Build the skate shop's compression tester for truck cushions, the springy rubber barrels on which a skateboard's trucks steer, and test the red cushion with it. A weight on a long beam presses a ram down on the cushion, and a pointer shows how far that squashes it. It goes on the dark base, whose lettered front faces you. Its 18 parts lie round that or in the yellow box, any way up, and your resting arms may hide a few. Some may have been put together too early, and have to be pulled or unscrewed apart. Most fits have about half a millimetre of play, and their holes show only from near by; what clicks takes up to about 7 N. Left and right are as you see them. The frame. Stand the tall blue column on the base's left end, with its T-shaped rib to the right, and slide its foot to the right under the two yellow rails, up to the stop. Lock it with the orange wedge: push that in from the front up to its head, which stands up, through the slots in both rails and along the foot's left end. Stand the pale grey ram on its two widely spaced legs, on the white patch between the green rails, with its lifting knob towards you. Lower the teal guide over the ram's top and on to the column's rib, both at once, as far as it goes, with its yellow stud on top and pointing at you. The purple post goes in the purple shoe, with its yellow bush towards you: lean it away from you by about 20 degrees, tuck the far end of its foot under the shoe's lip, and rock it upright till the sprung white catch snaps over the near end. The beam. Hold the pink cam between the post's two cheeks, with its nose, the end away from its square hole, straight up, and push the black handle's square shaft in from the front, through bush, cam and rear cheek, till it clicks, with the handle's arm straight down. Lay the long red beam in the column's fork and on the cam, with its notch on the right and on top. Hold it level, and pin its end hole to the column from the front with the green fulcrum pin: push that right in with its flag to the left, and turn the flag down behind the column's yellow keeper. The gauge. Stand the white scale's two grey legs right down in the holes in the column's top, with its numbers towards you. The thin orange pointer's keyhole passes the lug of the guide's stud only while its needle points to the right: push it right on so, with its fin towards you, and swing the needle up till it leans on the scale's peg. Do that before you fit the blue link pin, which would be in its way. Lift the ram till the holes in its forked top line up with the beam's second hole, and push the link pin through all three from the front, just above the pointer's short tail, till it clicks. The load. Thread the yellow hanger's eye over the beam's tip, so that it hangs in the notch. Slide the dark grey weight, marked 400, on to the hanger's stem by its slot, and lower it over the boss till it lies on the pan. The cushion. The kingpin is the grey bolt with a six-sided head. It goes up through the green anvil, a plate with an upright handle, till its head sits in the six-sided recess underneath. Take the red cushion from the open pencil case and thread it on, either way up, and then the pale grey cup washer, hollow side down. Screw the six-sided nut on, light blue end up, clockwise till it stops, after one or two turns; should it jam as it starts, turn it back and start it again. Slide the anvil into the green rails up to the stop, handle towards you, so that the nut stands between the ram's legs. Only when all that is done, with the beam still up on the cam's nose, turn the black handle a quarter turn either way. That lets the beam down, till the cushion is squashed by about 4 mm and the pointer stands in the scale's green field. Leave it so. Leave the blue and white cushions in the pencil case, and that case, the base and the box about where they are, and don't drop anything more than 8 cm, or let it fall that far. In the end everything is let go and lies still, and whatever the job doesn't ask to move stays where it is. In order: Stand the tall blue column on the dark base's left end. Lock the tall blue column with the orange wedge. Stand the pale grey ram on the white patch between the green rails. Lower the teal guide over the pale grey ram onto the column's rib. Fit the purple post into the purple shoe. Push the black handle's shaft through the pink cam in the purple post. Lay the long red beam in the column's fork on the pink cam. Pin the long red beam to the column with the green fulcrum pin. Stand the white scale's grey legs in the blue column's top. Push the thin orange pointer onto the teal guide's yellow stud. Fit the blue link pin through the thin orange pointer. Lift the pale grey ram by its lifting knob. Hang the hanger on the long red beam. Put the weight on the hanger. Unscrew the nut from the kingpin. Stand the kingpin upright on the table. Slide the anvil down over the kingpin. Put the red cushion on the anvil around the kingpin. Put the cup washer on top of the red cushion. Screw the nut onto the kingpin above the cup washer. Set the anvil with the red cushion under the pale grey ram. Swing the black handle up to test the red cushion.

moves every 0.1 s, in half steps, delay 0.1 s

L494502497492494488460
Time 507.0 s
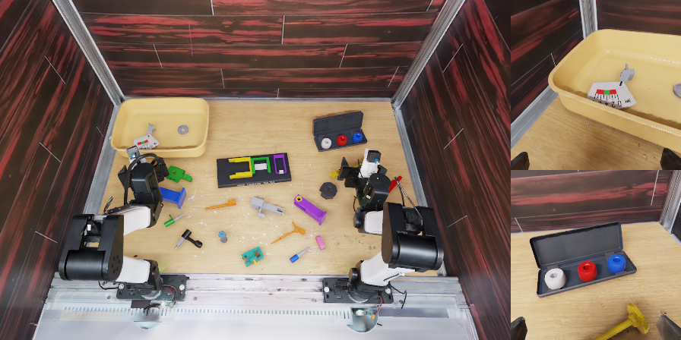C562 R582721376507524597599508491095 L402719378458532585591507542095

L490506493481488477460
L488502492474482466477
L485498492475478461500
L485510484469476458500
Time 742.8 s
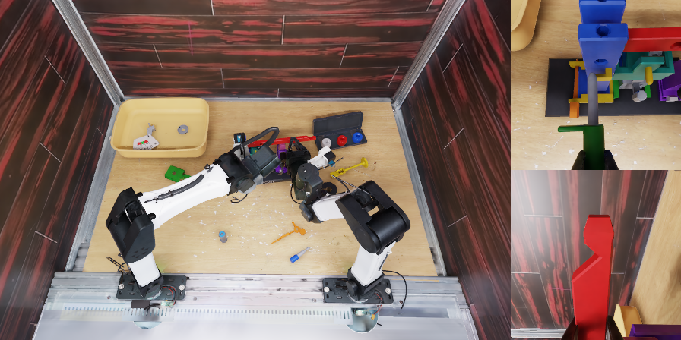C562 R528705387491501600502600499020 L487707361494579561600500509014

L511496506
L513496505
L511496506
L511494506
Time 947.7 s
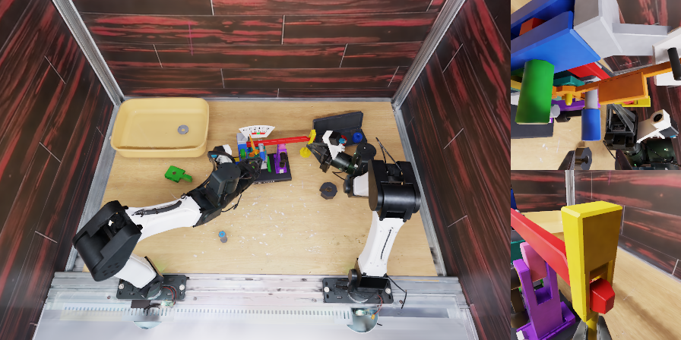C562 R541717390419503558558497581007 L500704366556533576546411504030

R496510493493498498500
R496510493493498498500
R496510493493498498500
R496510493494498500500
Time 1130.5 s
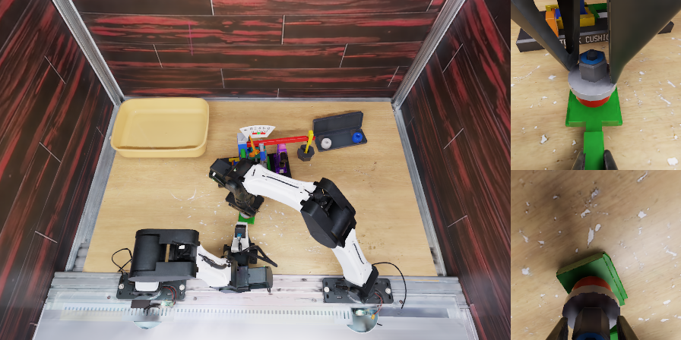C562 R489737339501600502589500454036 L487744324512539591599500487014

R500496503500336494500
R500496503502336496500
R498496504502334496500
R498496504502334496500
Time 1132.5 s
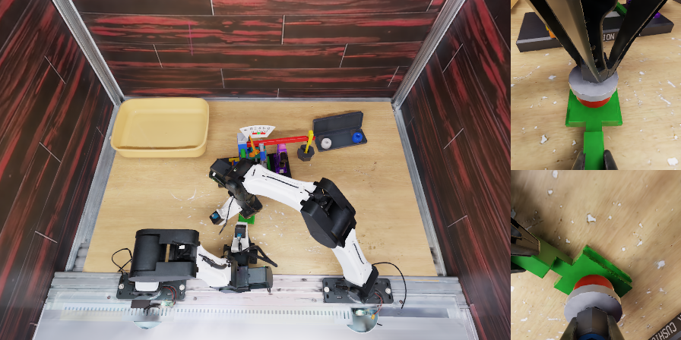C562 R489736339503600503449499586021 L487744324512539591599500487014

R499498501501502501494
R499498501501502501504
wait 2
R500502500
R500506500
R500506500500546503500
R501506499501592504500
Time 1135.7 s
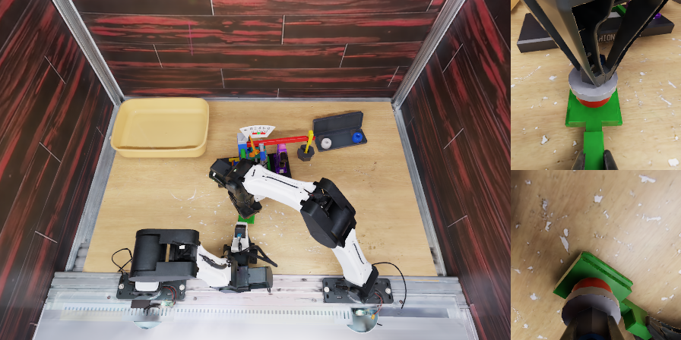C562 R489737339501600502549501413021 L487744324512539591599500487014

R501500501
R504498502
R504498502501498499516
R504498502501498499516
R503498500500498500511
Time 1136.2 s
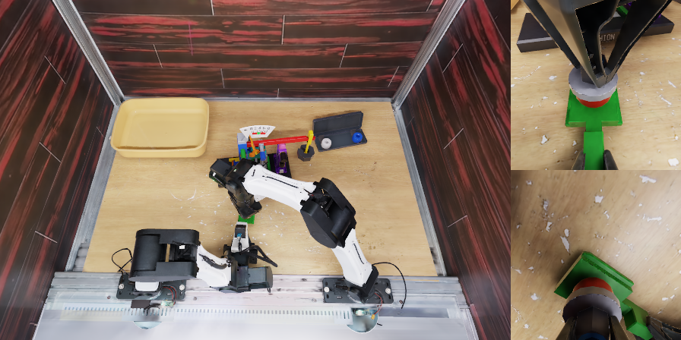C562 R489737339501600502549502413025 L487744324512539591599500487014

R504498499
R504498496
R503498494
R503498494500458497500
R504498496499418496500
R506498497499386496500
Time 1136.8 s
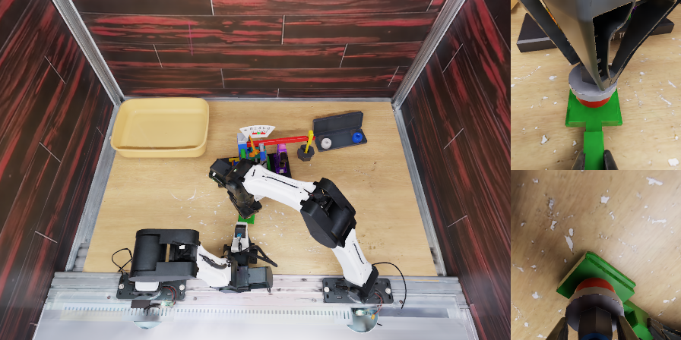C562 R488737339501600503555502417036 L487744324512539591599500487014

R504498499500370494500
R503498497499362493500
R501496499500356494500
R501496499499354496500
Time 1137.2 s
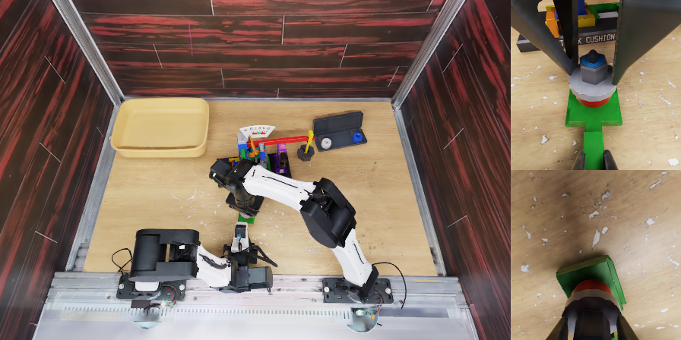C562 R489737339501600503592500462036 L487744324512539591599500487014

R501496501499354496500
R501496499499352496500
R501494499499352496500
R500496497500352494500
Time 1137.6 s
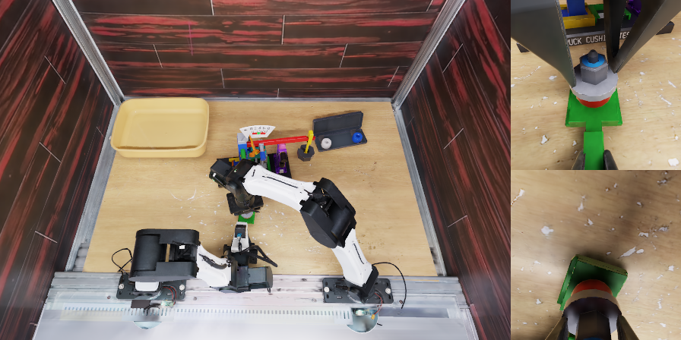C562 R489737339501600503598498522036 L487744324512539591599500487014

R500496497500352494500
R500496497499392496500
R501496499499432499500
R500496497497466500494
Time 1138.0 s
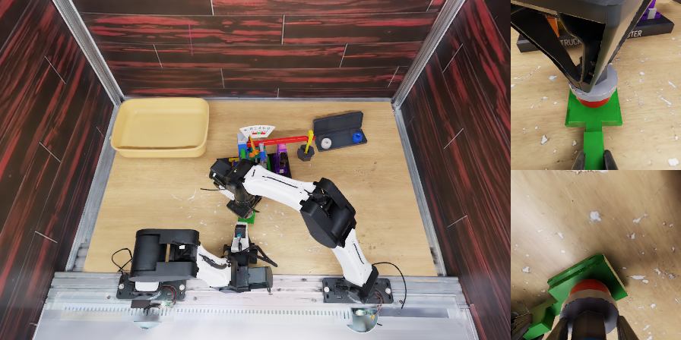C562 R489737340502600504561496579036 L487744324512539591599500487014

R497496497499482501494
R499496496499490501488
R497496497499494501488
R497496497499498501488
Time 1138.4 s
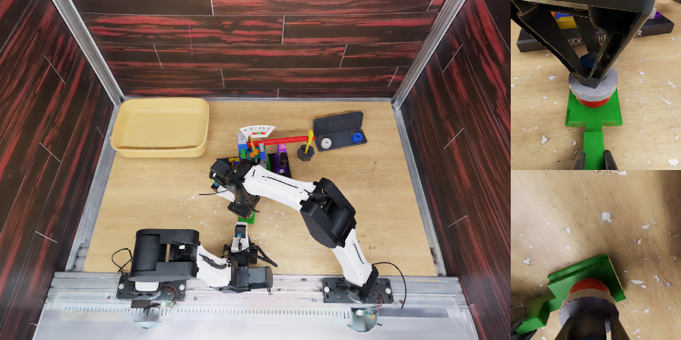C562 R489737339502600504552496585024 L487744324512539591599500487014

R499496499499500501489
R499496499499500501494
R499496499499500501494
R497496497499500501494
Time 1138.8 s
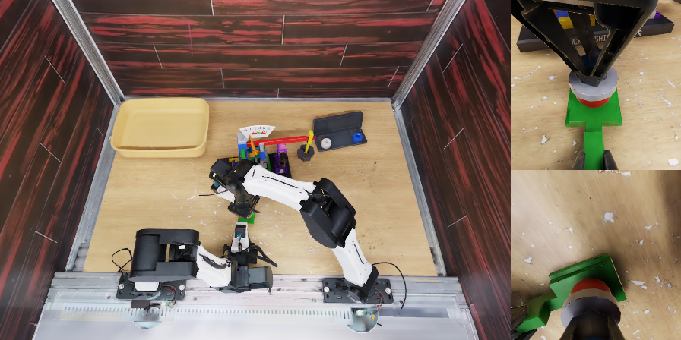C562 R489737339502600504551496586021 L487744324512539591599500487014

R499496499499500501504
R499496499
R500496500
R499496499
R499496499
R499496499
R500496500
R500496500
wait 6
R497502500
R497504500
R499504501500542503500
R499504501501582504500
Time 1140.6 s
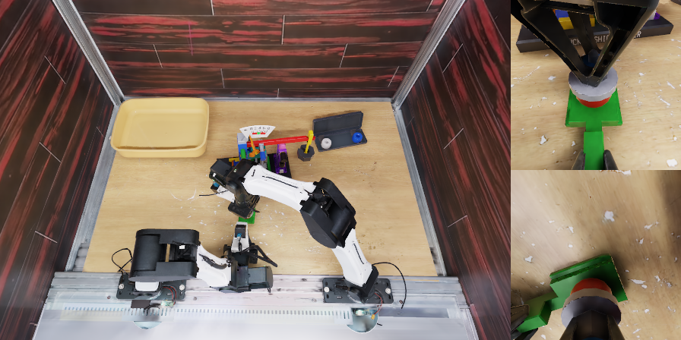C562 R489737339502600503552496586021 L487743324512539591599499487014

R499504501501616504500
R497504500503636506500
R500500500500500500500
R500500500500500500500
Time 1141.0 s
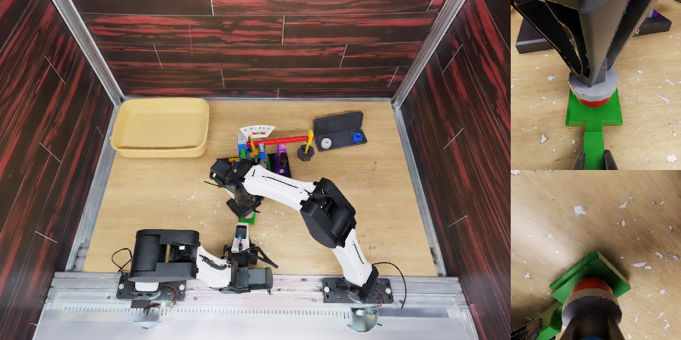C562 R490737338503600502578497563021 L487744323513539591599501486014

R500500503500490500500 L498500504
hold
hold
hold
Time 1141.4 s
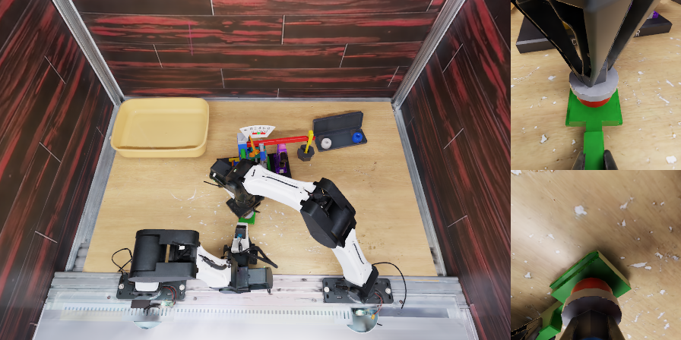C562 R490737339503600502578497563021 L487743323513538591599500486014

hold
hold
hold
R500506500500510500500
R500508503500518500500
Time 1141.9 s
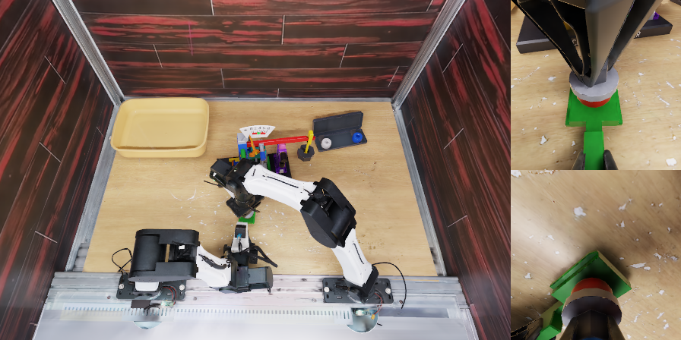C562 R490737339502600502578497562021 L487743324512538591599500487014

R500508503500526500500
R499508501500532500500
R500500500500500500500
R500500500500500500500
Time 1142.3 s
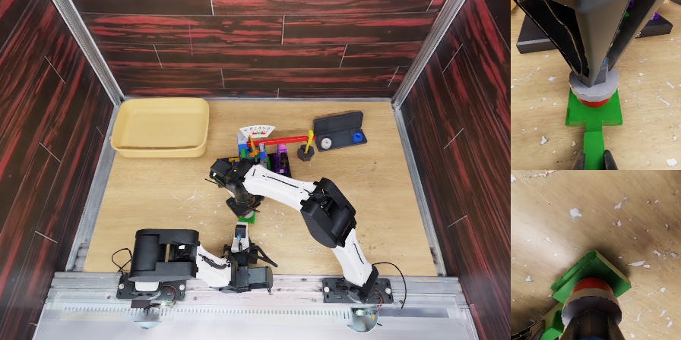C562 R490737339502600502581497559021 L487743324512538592599500487014

hold
hold
hold
hold
R500502500500500500516
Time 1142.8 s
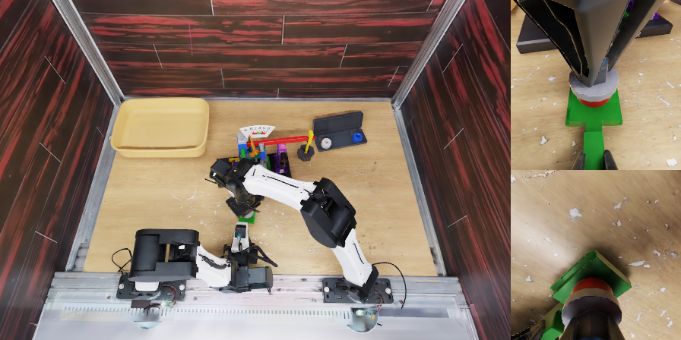C562 R490737339502600502581497559021 L487743324512538592599500487014

R500502500500500500516
R499502501500500500511
R496504504
R496506504
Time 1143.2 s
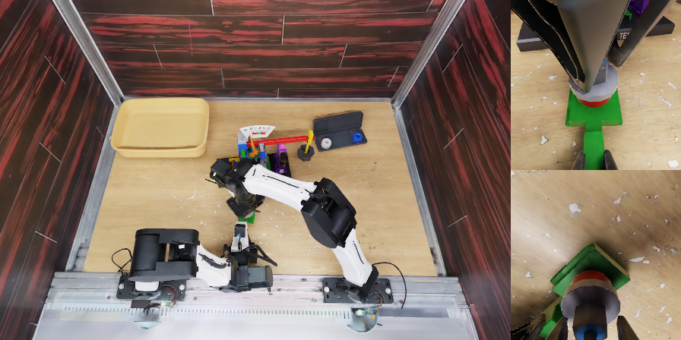C562 R490736338503600501581497559036 L487744324512539591599499487014

R496506504
R498506504
R497506503
R497506503
R499506501
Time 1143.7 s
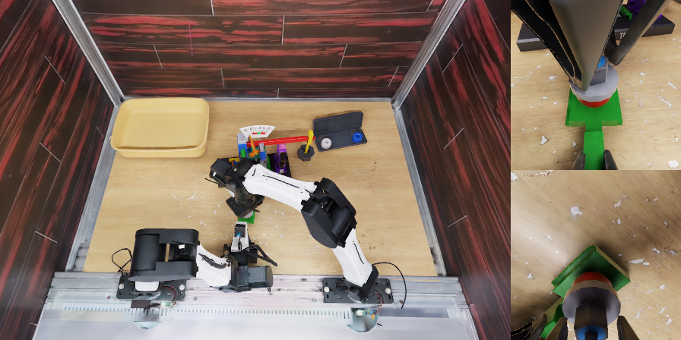C562 R490736339502600502581497559036 L487744324512539591599499487014

R501506501
R503506500
R501506499
R503506497
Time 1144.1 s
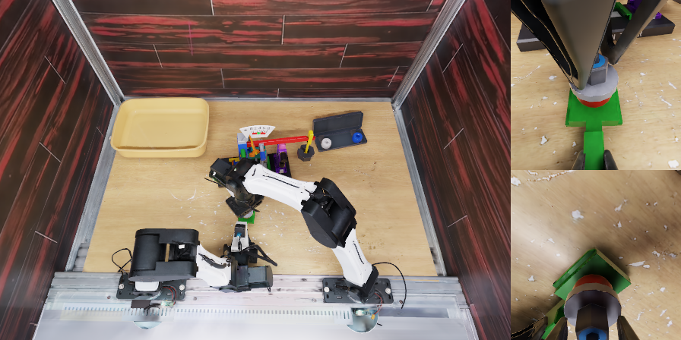C562 R489736339501600502581497559036 L487744324512539591599499487014

R503506497
R503506497
R503506497
R503506497
R503506497
R501506499
R501504499
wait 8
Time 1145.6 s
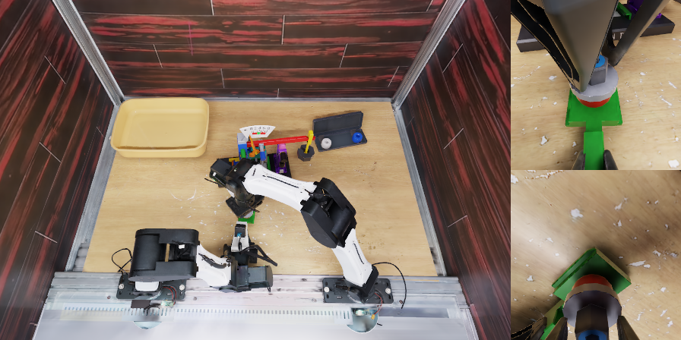C562 R489737339502600502581497559036 L487744324512539591599499487014

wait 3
R500476503
R501452507
R507426510501502501500
R514410512504502502500
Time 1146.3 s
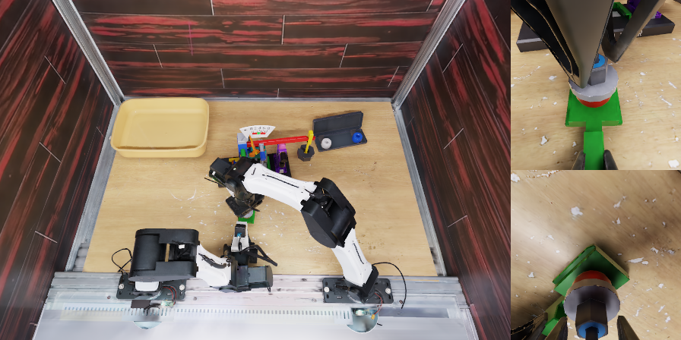C562 R489734339502600502581497559036 L487744324512539591599499487014

R538408509506508503500
R553402508510510505500
R558396509512512508500
R565396514517514509500
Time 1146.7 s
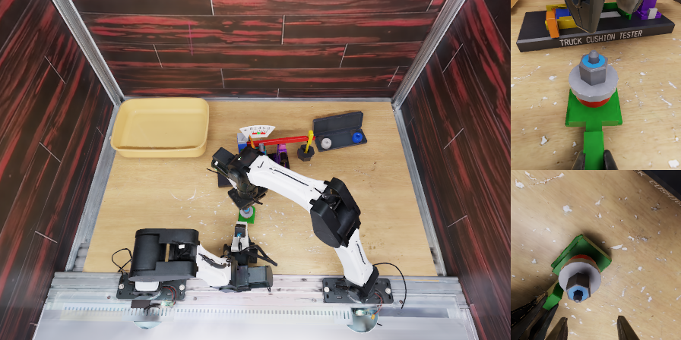C562 R493724341501600503583498556036 L487744324512539591599499487014

R570408517518518508500
R573422517517518506500
R578428523517520506500 L500482500
R581432526521520508500 L500466500
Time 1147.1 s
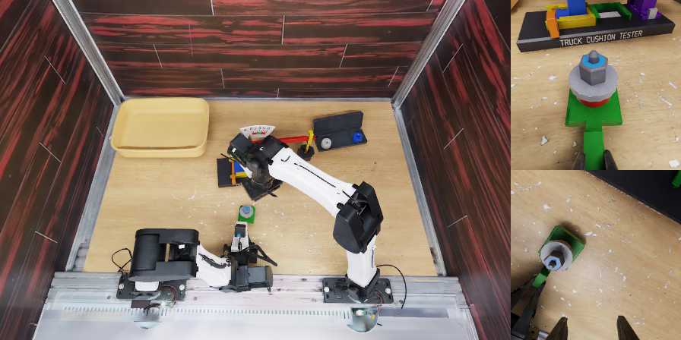C562 R502713344497600509587499548036 L487744324512539591599499487014

R581438526521520508500 L500452500
R581446529524522508500 L522436518500494494490
R579452536526522511500 L541426536500490492490
R579460539528522512500 L556424549500488492490
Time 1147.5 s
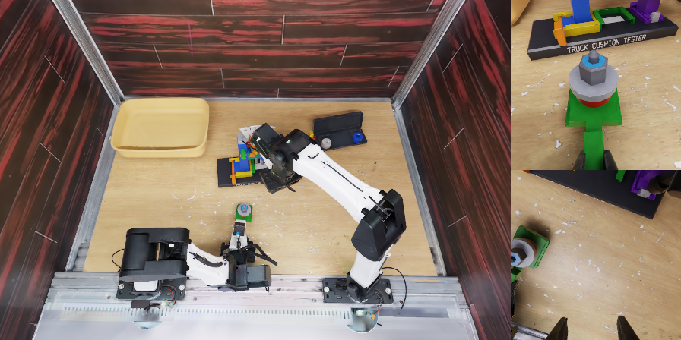C562 R513707346496599514592499539036 L485740324510540591599504487014

R580468543528522512500 L560432559500484492490
R579472544531520513500 L561444563499484493490
R575476546532518511500 L563456562499484493490
R574480548533518513500 L558480566497486497490
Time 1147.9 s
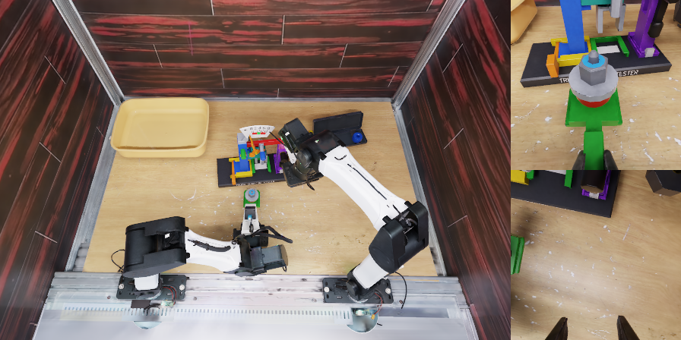C562 R529706351494597522597500524036 L494730334502539592600501497014

R567480549533516513500 L552494566497488497490
R559482549531514513500 L548500561497490497490
R542478543529510511500 L545496551499492493490
R520474533524504508500 L539498540500494492490
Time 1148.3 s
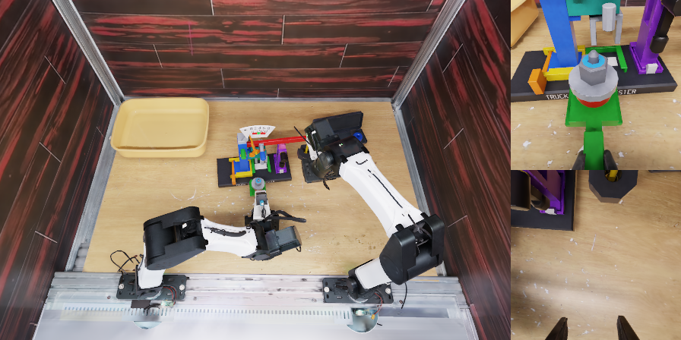C562 R542708356495595531599502513036 L500731344494540592600503505014

R503472524520500506500 L533500532502496490490
R495470518517498506500 L526500525502498490490
R495472513515498505500 L524500524500500489490
R497472511513498505500 L526496522502500485490
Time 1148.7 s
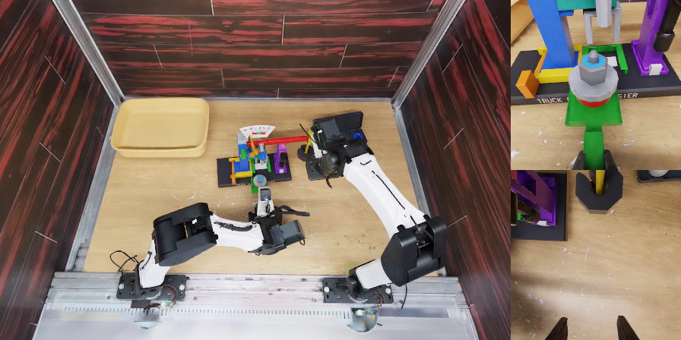C562 R544708358494594535599502511036 L501734347491540591600506507014

R498472510513498505500 L526498519502500485490
R498476507511498503500 L523502519503500486490
R498482507508500503500 L522506518502500487490
R498490504 L520506519502500487490
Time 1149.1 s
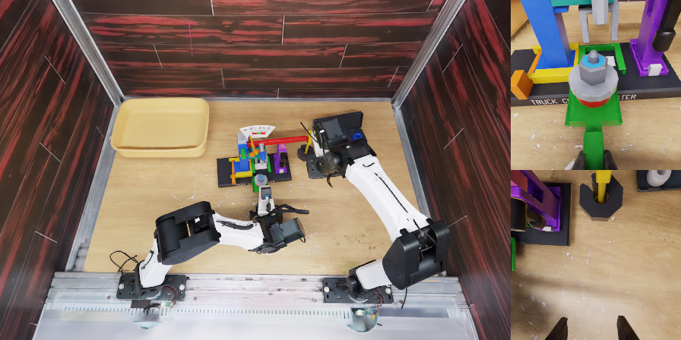C562 R544706359492592539599503512036 L502736349492540591600505507014

L518502516502500487490
L516498515502500487490
L515494511502500487490
L515492511502500487490
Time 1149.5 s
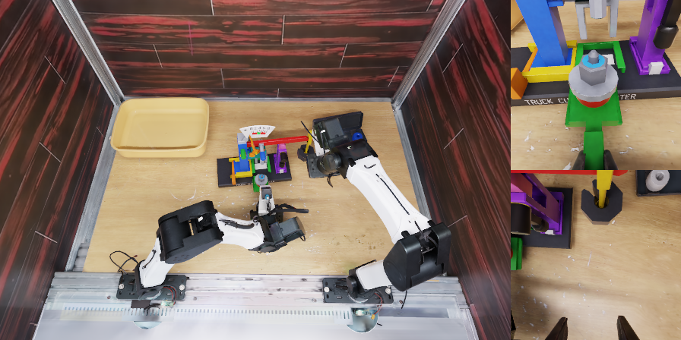C562 R544705359492591540599504512036 L502738350492540591600504507014

L515492511500500489490
L515492511500500489490
L514492509502498490490
L513492505502500493490
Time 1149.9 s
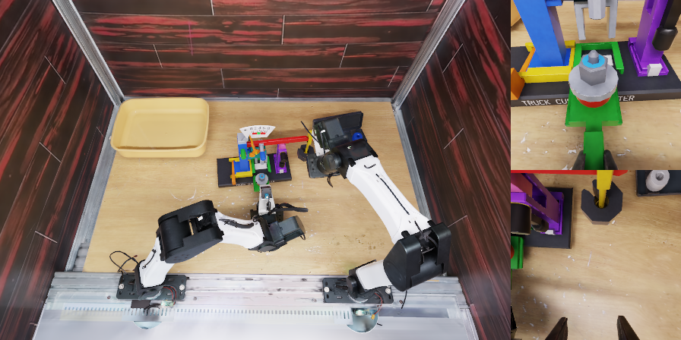C562 R544705359492591540599504512036 L503738351493540591600503507014

L511492503502500493490
L510492502
L507494502
L506494500
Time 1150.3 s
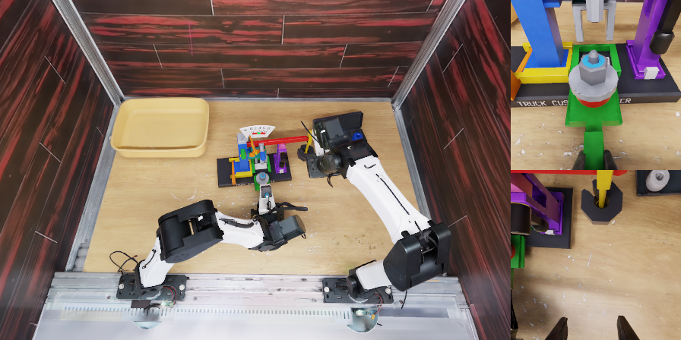C562 R544705359492591540599504512036 L504737351493540591600500507014

L503496500
hold
hold
hold
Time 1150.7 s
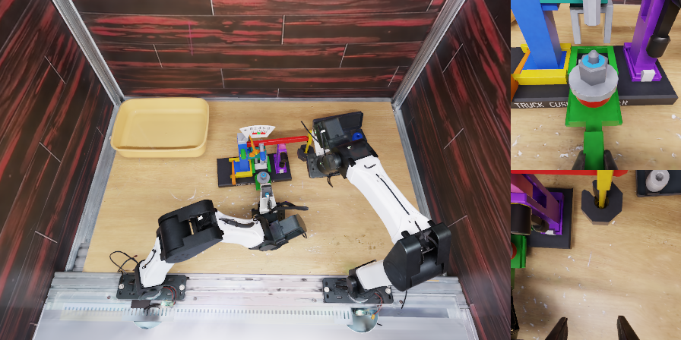C562 R543705359492591540599504512036 L504737351494540592600499507014

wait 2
L500504503
L500510506499498501490
L500514508
L500518511
L497516508
L498512504
L500506508
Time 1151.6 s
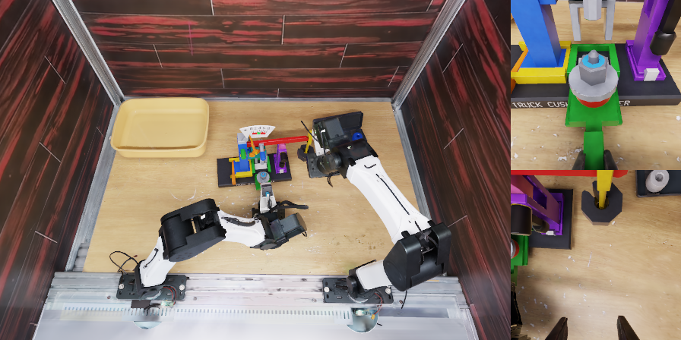C562 R543705359492591540599504512036 L504738352493540591600499508014

L498504513
L498506513
L497506508
L500506503
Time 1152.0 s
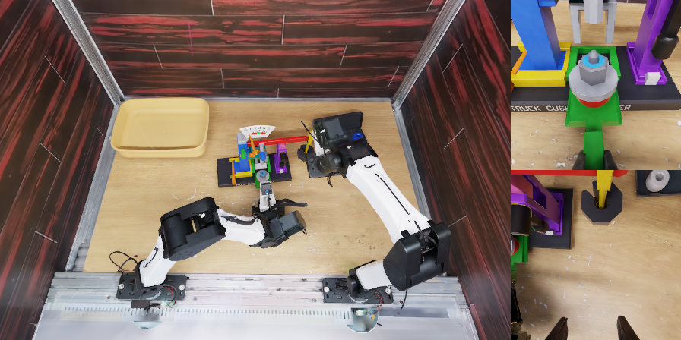C562 R543705359492591540599504512036 L504738354493540591600498509014

L500508500
L500508500
L500508500
L499508499
L499504499
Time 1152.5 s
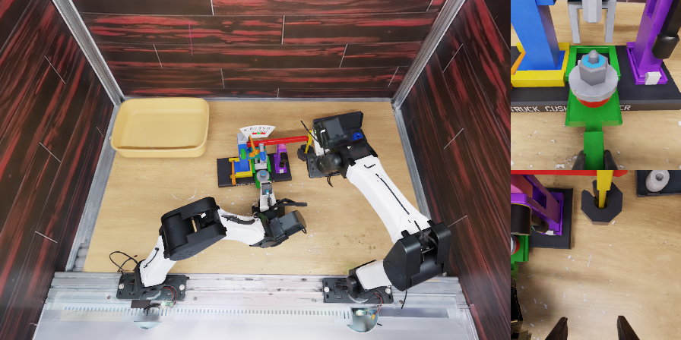C562 R543705359492591540599504512036 L505739354493540591600499508014

L497504500
L497504500
L497504500
L497504500
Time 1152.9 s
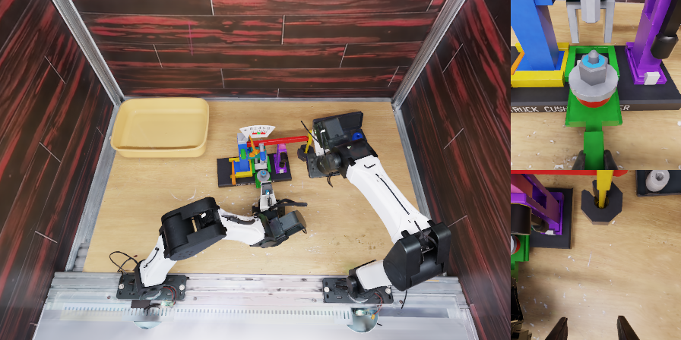C562 R543705359492591540599504512036 L505739354493540591600499508014

L497504500
L497504500
L497504500
L496504498
L496504498
L496504498
L497504500
L497502500
L497502500
L496502498
L497504500
L497502500
hold
L496502498
L496502498
L496502498
L496502498
L496502498
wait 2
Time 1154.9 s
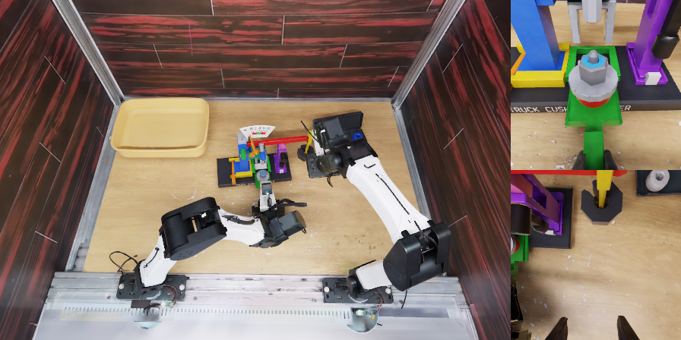C562 R543705359492591540599504512037 L504739354493539592600499508014

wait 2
L500502500
L500502503
hold
L500500506
L500500506
L500500508
L500500508
L501500507
L501500507
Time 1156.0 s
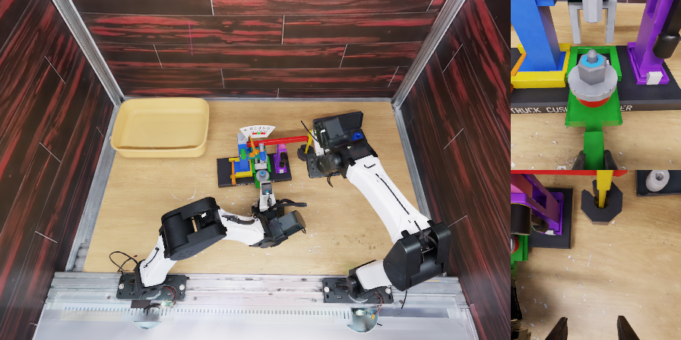C562 R543705359492591540599504512037 L504739354493539592600500508014

L501500507
L501500507
L501500507
L500500506
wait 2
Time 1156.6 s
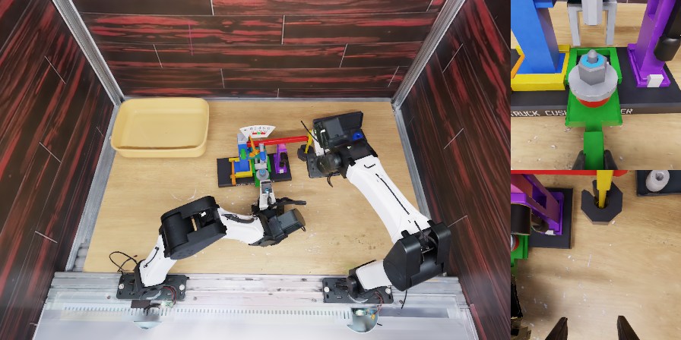C562 R543705359492591540599504512037 L504739355493540592600500508014

hold
L501500504
L501498510
L500498511
L501498516
L499498517
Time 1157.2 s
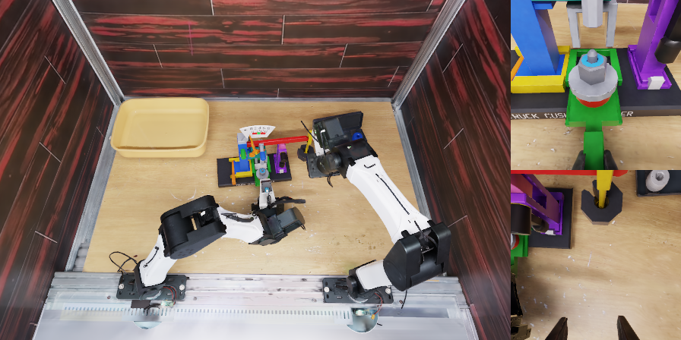C562 R543705359492591540599504512037 L504739356493540591600500508014

L499498514
L501498516
L499498517
L499500514
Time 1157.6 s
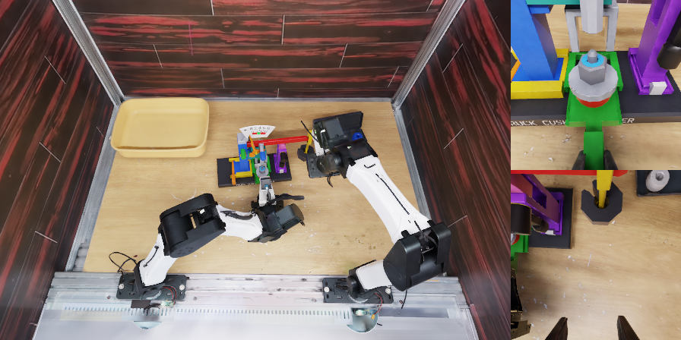C562 R543705359492591540599504512037 L504739358493540591600499508014

L499500514
L499500517
L499500514
L501500516
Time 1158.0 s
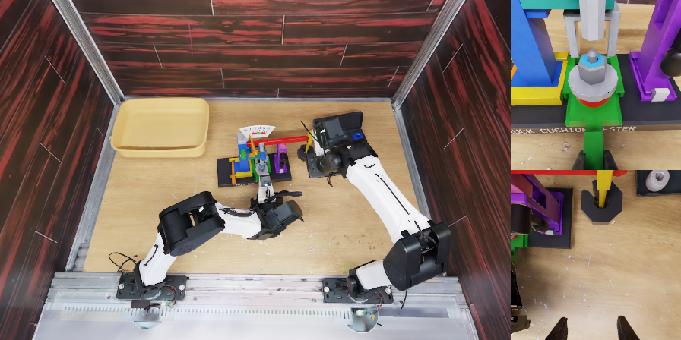C562 R543705359492591540599504512037 L504739361494541591600499507014

L499500517
L501500516
L499500517
L499500520
